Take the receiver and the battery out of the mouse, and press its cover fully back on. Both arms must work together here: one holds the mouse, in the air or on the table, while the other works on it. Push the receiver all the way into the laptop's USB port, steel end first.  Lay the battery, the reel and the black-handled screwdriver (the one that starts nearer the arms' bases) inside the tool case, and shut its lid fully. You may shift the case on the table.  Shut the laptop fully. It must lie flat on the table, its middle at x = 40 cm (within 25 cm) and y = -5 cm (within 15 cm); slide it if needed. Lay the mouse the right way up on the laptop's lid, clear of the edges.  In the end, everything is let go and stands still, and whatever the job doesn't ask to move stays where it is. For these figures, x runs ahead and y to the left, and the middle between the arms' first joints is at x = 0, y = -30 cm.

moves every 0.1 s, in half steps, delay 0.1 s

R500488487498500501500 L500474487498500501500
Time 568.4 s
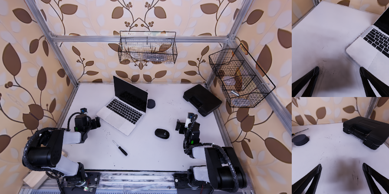C550 R565703367507537593600503491093 L404714373490563577597490520093

R501474477494500500500 L500448473494500500500
R500452458489500499500 L509412466485510505500
R499444446481500499500 L519394465475522507500
R488440447464494498500 L539400461455546516500
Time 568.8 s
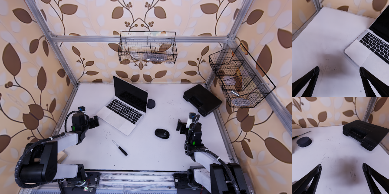C550 R565693363507534594600504491093 L405699372491562578598491518093

R478444448447490497500 L557422447436568523500
R466442448432484495500 L572430426428582524500
R458444444421478494500 L581426407427590522500
R457436425419476493500 L579420387434590516500
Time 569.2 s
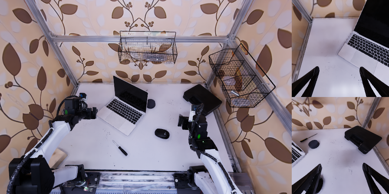C550 R560673360502549587600501497093 L413677372505576565599504487093

R460430408419476493500 L573412374441588511500
R465428377421474492500 L566412357447582505500
R473422354422476492500 L564410350451578502500
R481430387446480493500 L549428385466558500500
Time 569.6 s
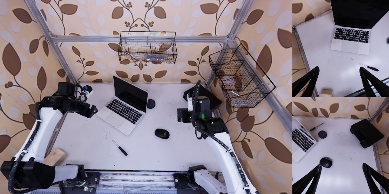C550 R553654352493573568600501509093 L423657360521586545587505450093

R485440427470484496500 L535444427483540499500
R495478454480490497500 L519480453487522498500
R497498468487494498500 L514498469489514497500
R497506476489494497500 L512504478489510497500
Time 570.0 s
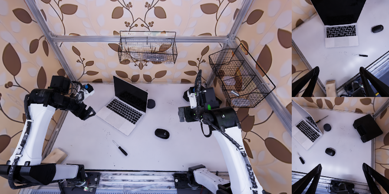C550 R552647345491579560599501514093 L426650353527589538579503439093

R497502484493496498500 L512502484493508496500
R497498488 L511500488495506497500
R496496493 L512498490497506497500
R496494495 L510498491497506497500
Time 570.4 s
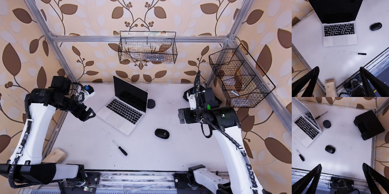C550 R551647343491581558599501515093 L427650351528589535578501437093

R499496496 L505498494
hold
hold
hold
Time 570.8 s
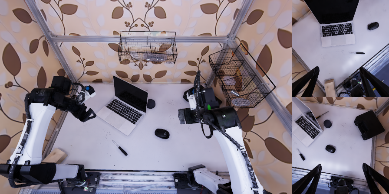C550 R551647342491581557599501515093 L428650350529589534576499435093

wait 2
R485526519496486495487
R470554538493472490487
R449594559487454485492
R437620569484442482500
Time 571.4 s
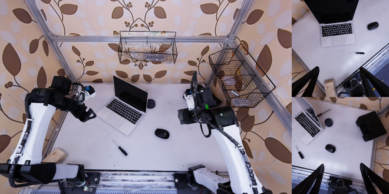C550 R548653345488584553597497526081 L428650350530589534576499435093

R430634567485432484500
R426636561489428484500
R431634541493428490500
R432636531494428493500
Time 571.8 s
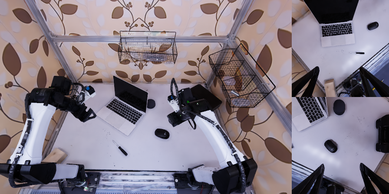C550 R537677353482592535582494557081 L428650350530589534576499435093

R439644512492428494500
R443648498490428495500
R459622481487446498500
R477596471485466498500
